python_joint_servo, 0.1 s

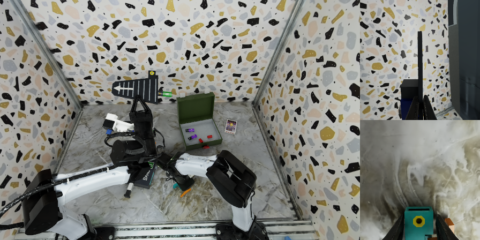R joints 52 109 64 -50 11 108, 215 -91 18, 12 -20 -97, -84 -55 1, 42. L joints -57 91 65 74 -60 -42, 322 71 464, 91 20 37, -34 -13 93, 5. Camera -119 -55 884, 64 -2 -77, -3 -100 0
right.servo_j([0.909, 1.901, 1.120, -0.880, 0.197, 1.891])
right.gripper.move(0.042)
left.servo_j([-1.000, 1.585, 1.135, 1.289, -1.054, -0.732])
left.gripper.move(0.005)

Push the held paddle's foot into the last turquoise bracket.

right.servo_j([0.909, 1.901, 1.120, -0.879, 0.197, 1.891])
right.gripper.move(0.038)
left.gripper.move(0.000)
